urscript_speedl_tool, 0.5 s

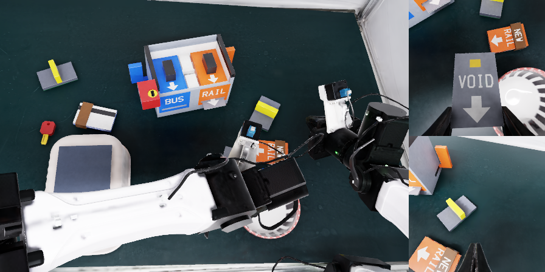R 285 614 342, -25 59 77, 95 0 31, 0. L 106 604 202, 15 86 49, 96 0 -29, 54. Camera 714, 8 90 44, 100 -9 0

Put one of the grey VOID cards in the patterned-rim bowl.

speedl(in_tool([0.000, -0.001, 0.000, 0.01, 0.00, 0.00]), a=5) # right
rq_move(255) # right
speedl(in_tool([-0.026, 0.123, -0.028, -0.19, -0.25, 0.49]), a=5) # left
rq_move(116) # left
